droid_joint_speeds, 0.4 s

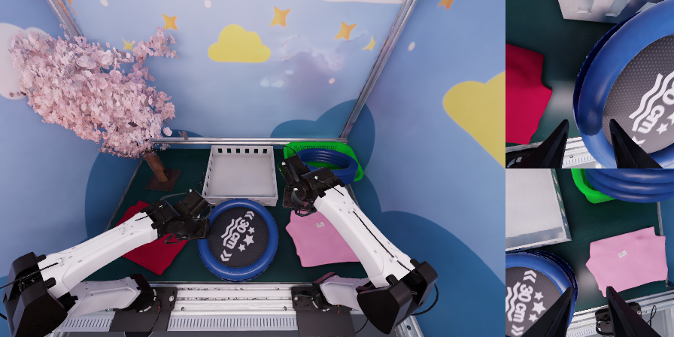R joints 26 78 81 -77 14 36, 263 -221 215, 33 -11 -94, -22 -98 4, 48. L joints -42 75 56 -56 0 -43, 195 129 113, 19 -15 -97, 0 -99 15, 57. Camera -53 -55 795, 63 -1 -77, 0 -100 1

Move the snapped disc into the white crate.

[-0.72, 0.51, 0.64, 0.05, 0.07, -0.36, 0.33, -0.01, 0.00, -0.05, 0.05, -0.01, -0.02, 0.81]
